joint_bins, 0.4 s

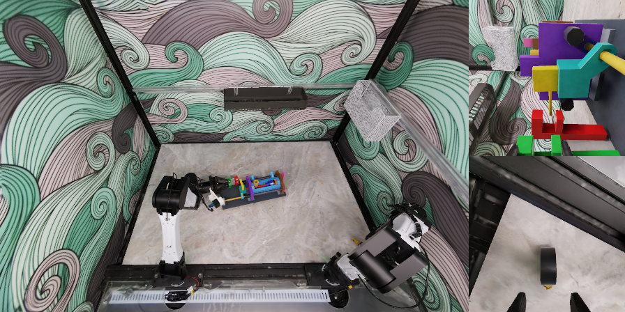R joints -58 75 48 -64 4 94, 93 -475 80, -6 -2 -100, -47 88 1, 36. L joints -5 128 46 77 74 92, 384 108 92, 20 -98 -1, -3 1 -100, 32. Camera -114 61 905, 64 1 -77, -1 -100 -2

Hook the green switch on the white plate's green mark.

128 128 128 128 128 128 97 128 128 128 128 128 128 0
